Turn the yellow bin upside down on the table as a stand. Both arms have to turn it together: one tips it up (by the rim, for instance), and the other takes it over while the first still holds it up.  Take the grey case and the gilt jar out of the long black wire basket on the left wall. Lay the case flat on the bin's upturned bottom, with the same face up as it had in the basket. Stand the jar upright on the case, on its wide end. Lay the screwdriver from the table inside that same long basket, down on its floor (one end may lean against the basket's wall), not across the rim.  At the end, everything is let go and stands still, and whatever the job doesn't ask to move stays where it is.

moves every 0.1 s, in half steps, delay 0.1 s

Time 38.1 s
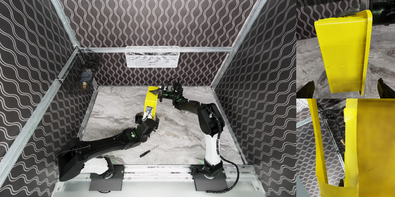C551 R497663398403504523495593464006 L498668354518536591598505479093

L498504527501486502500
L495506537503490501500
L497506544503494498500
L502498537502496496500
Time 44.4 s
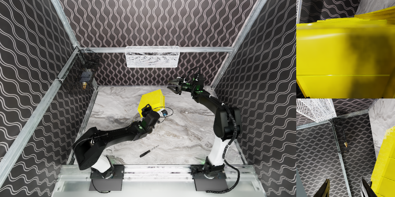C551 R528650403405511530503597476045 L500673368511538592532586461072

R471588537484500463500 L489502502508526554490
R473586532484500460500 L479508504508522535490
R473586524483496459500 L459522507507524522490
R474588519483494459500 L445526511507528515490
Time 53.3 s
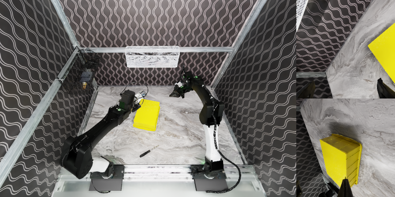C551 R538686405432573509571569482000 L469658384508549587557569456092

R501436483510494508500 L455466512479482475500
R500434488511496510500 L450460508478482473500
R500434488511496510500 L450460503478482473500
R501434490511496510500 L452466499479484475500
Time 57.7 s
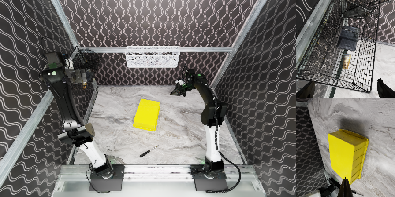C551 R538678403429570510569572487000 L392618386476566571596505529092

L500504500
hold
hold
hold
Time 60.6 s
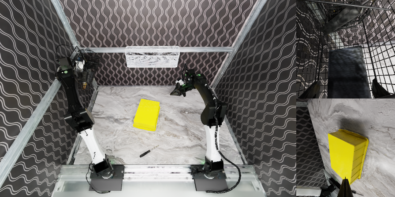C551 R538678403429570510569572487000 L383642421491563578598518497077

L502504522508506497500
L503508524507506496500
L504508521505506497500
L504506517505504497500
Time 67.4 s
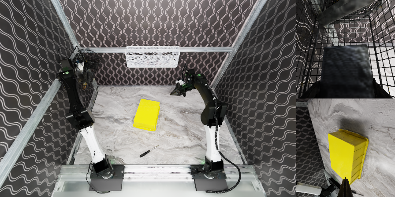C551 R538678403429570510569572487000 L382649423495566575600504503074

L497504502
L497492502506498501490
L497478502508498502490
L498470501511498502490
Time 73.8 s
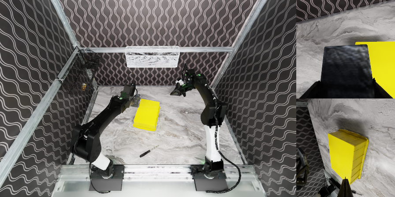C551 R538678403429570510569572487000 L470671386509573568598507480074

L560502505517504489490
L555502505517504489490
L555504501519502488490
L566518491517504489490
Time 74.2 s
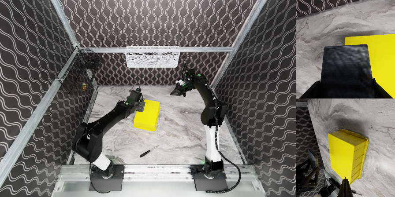C551 R538678403429570510569572487000 L477679382510572568597509476074

L556506495516504488490
L550510501516502488490
L544508505517502487490
L543514504517502487490
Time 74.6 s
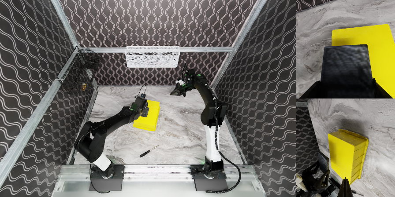C551 R538678403429570510569572487000 L484687378512572568596510473074

L539516506515502486490
L530506514515500486490
L526496522516498485490
L523490521515500486490
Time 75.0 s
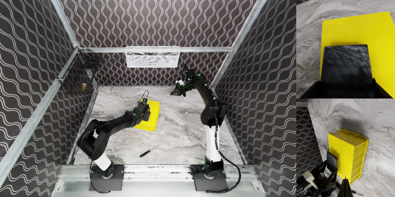C551 R538678403429570510569572487000 L486696376512572568596511472074

L525482520515500486490
L523482518513500487490
L523482518513500487490
L521488515511502488490
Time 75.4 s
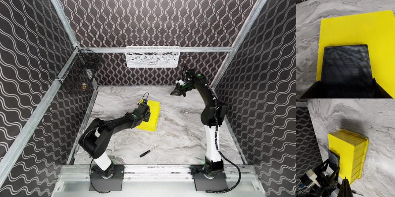C551 R538678403429570510569572487000 L486698376512571570596510473074

L521490515511502488490
L520488513510502489490
L519490512508502490490
L517492508506502491490
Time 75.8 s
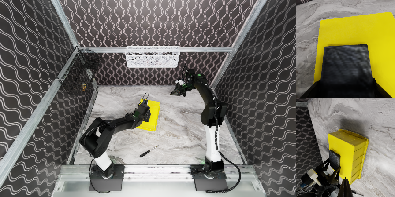C551 R538678403429570510569572487000 L487699377513569572596509474074

L516492506505502492490
L516492506505502492490
L515490505505502492490
L515490505505502492490
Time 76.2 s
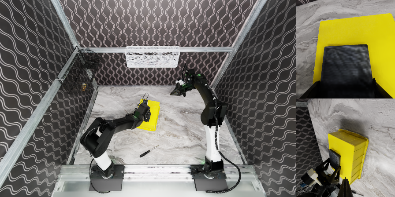C551 R538678403429570510569572487000 L487699378513568572596509474074

L514490503503502493490
L514490503503502493490
L514490503503502493490
L512490504503502493490
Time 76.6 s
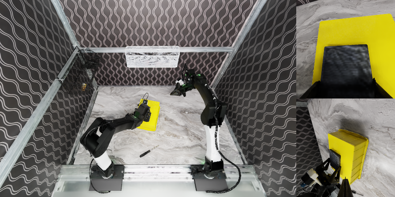C551 R538678403429570510569572487000 L487699378514568572596509474074

L510490505503502493490
L509490506
L506492506
L503492505
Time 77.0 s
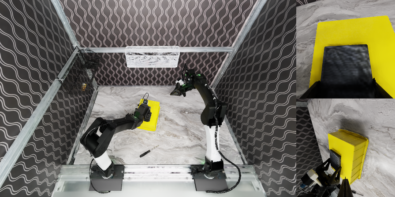C551 R538678403429570510569572487000 L488699378515567573596507473074

L502494503
L499496503
L499496503
L499496503
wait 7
L500498500500500500514
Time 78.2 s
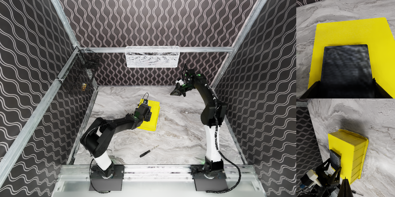C551 R538678403429570510569572487000 L489699378516567573596506473074

L500498500500500500511
L500498500500500500510
hold
hold
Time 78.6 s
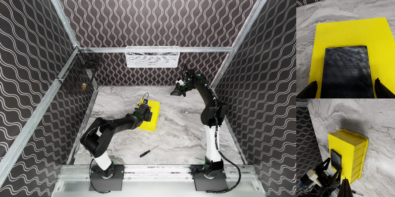C551 R538678403429570510569572487000 L489699378516567573596506473085

hold
L499490498
L500482496
L499462487
L495444477
L499438451498508501500
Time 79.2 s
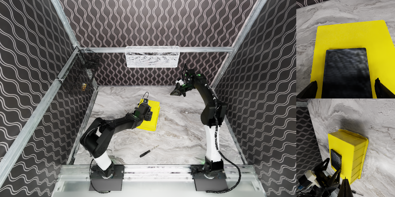C551 R538678403429570510569572487000 L489696378516567573596506473085

L504442429497514502500
L503470437493512504500
L499502425488516508500
L498530411485518510500
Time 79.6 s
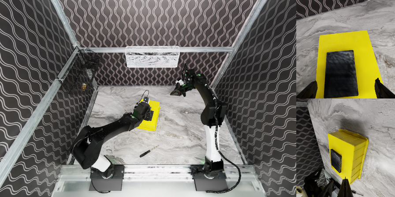C551 R538678403429570510569572487000 L492684372522563574595504468085

L502536395483524511500
L502530392486526509500
L498526397488526508500
L495532394488528508500
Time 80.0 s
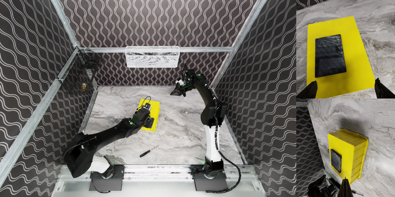C551 R538678403429570510569572487000 L493685358529567568590504458085

L491530423489520509500
L488534422489522509500
L486538419490524511500
L483546399489528512500
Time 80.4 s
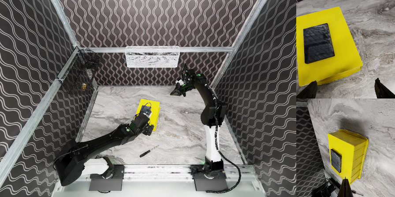C551 R538678403429570510569572487000 L494687347536569563586502448085

L485536424490522511500
L482538426490522511500
L477546422490524511500
L471554402489530512500
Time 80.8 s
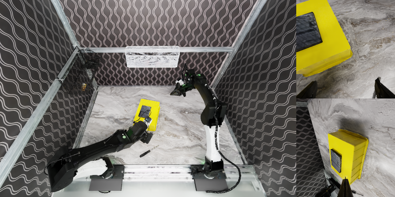C551 R538678403429570510569572487000 L493689336542571557580502439085

L474544426490524511500
L473546432490524511500
L470554427490526514500
L466562413490530514500
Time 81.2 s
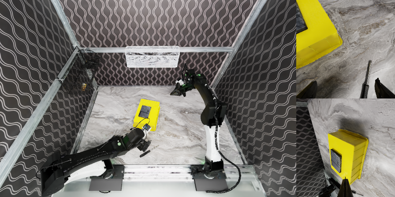C551 R538678403429570510569572487000 L491693325548573550572500431085

L470552431491524513500
L471548443491522513500
L471548450492520514500
L470550448492520514500
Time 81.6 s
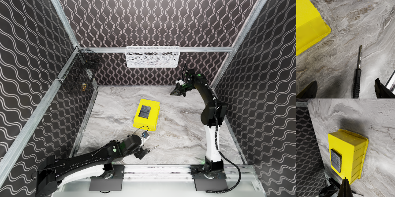C551 R538678403429570510569572487000 L488697316552575542564499423085

L472548452494518513500
L474544459494516513500
L476540466496512512500
L477536472495512510500
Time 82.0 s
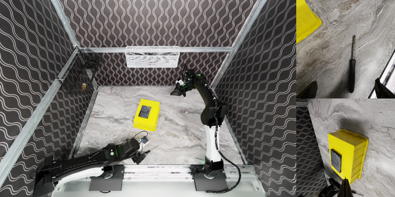C551 R538678403429570510569572487000 L486701310553576537558499419085

L477536475495510510500
L477536475495510510500
L477536475496510512500
L478534476498510511500
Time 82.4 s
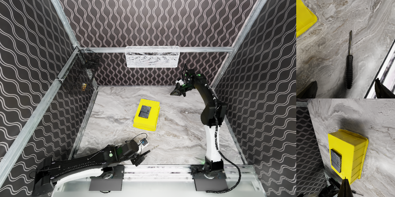C551 R538678403429570510569572487000 L485702308554577535556498417085

L479532482498508511500
L481530486496506509500
L483526487496506509500
L484526489496506509500
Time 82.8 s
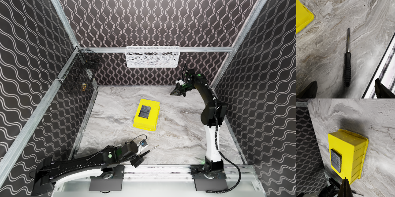C551 R538678403429570510569572487000 L485703307555577533554498416085

L484526489499504510500
L484526489499504510500
L486522492498504508500
L491512496
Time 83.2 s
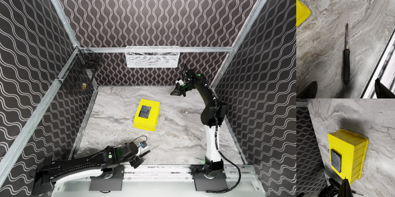C551 R538678403429570510569572487000 L484705305553579532553499415085

L496504500
hold
hold
hold
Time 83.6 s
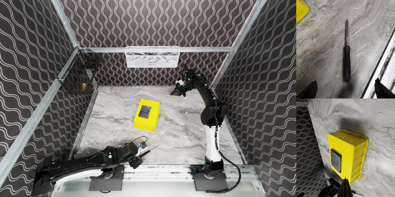C551 R538678403429570510569572487000 L483706305552579531551500414085

hold
L506510501500500500460
L509520504500502500460
L518532505501504497474
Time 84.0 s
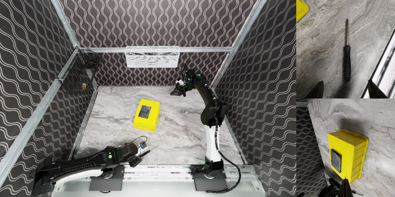C551 R538678403429570510569572487000 L483707305552580531551500414056

L526534507502506496494
L530526510503506493500
L534514512504504488500
L535506514505504485500
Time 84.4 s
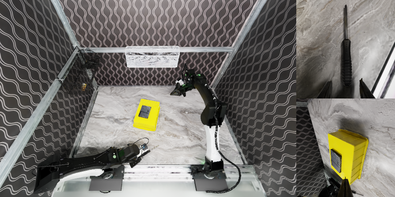C551 R538678403429570510569572487000 L483715305549583528550501413040

L530502510504502488500
L528498511504502488500
L524498508505502490500
L521504508504500491500
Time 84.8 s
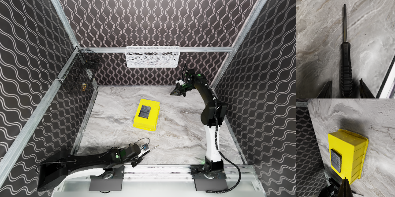C551 R538678403429570510569572487000 L485718306550582528549500413040

L518502505503500493500
L518500505503500493500
L518500505502500492500
L513500506503500493500
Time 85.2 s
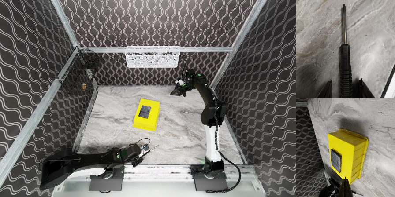C551 R538678403429570510569572487000 L486719306551581528549500413040

L511500502
L506500501
L506500501
L504500502
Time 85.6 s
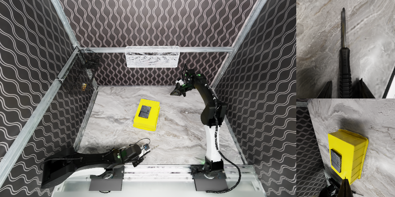C551 R538678403429570510569572487000 L487720307553580529548500413040

L503500501
hold
hold
hold
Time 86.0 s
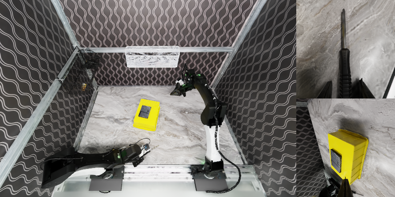C551 R538678403429570510569572487000 L487720307553580529548500413040

L501500502500500500460
L500500500500500500460
L502500499500500500483
L501500497498500501484
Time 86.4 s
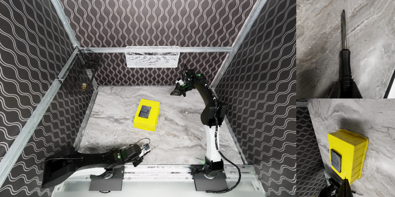C551 R538678403429570510569572487000 L487719307553579530549500413016

L500500500498500501484
L500500500498500501484
L499486498
L501474497
L502442511503498501490
L507412526509496499490
L511394559521492503490
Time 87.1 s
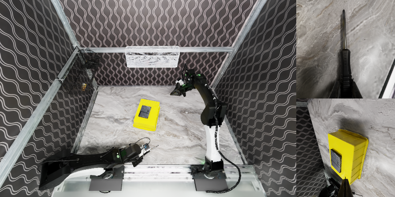C551 R538678403429570510569572487000 L487716307553580529549500413016

L505396582530488510490
L492406602537482517490
L485406611542480521490
L480402617543480523490
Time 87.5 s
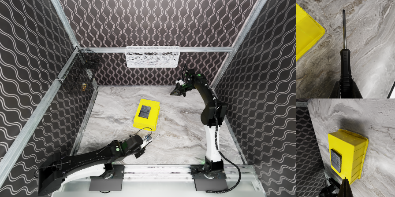C551 R538678403429570510569572487000 L490700319549576543554511417016

L476394619544480524490
L466390619543478527490
L458390617543478530490
L448390611541476531490
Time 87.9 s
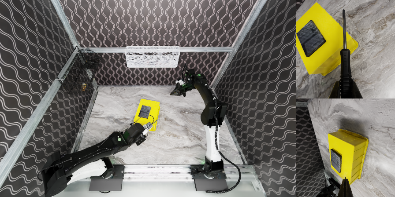C551 R538678403429570510569572487000 L487685337536570561560533427016

L440390607539474532490
L431388601536474534490
L426386599534472538490
L417386593532470539490
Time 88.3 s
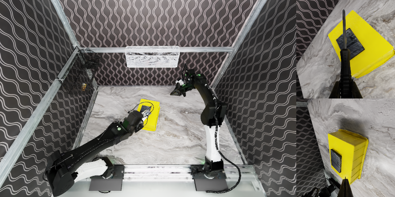C551 R538678403429570510569572487000 L479670353517563576562553442016

L412386585528470541490
L403388576524468542490
L397384570522466543490
L392386561520464542490
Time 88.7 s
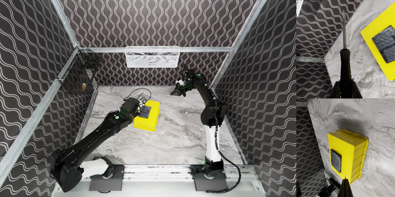C551 R538678403429570510569572487000 L467654367495554584558570459016

L390388554518464543490
L385390542513462544490
L383390536511460543490
L380392527506460543490
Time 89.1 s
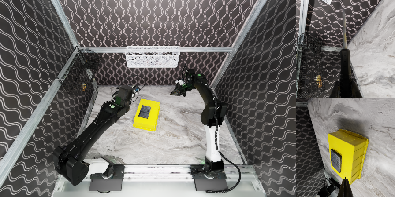C551 R538678403429570510569572487000 L452639377470544585549583474016

L379394518503458543490
L377398504501458542490
L379400496500456540490
L386408489495458541490
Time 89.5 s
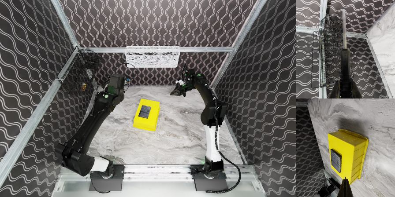C551 R538678403429570510569572487000 L434625381447534577536592484016

L394414487491460541490
L414432488484466541490
L431446489477472543490
L447460491471476544490
